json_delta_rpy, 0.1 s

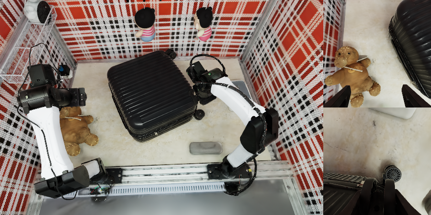R 324 -205 183, 34 -22 -92, -88 -43 -22, 47. L 254 351 317, 56 0 -83, 0 -100 0, 72. Camera -166 17 930, 50 -1 -86, -4 -100 -1

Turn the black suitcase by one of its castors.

{"right": {"position": {"x": 5.7, "y": -0.9, "z": -0.6}, "rotation": {"roll": 0.3, "pitch": -0.1, "yaw": 1.2}, "grip": 0.03}, "left": {"grip": 0.81}}
